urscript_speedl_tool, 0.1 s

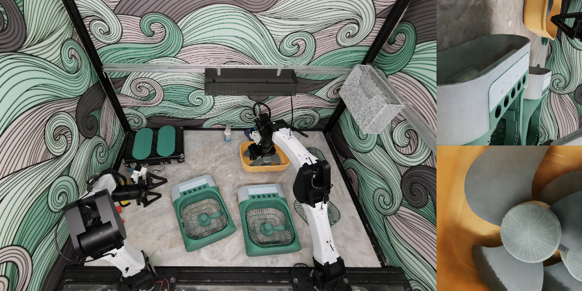R 193 799 612, -11 98 19, 94 4 34, 65. L -219 747 411, 85 40 35, 37 -92 16, 93. Camera 884, 1 76 65, 100 -1 0

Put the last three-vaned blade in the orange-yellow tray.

speedl(in_tool([0.040, 0.015, -0.157, -0.07, 0.28, 0.01]), a=5) # right
rq_move(75) # right
speedl(in_tool([0.000, 0.000, 0.000, 0.00, 0.00, 0.00]), a=5) # left
rq_move(0) # left
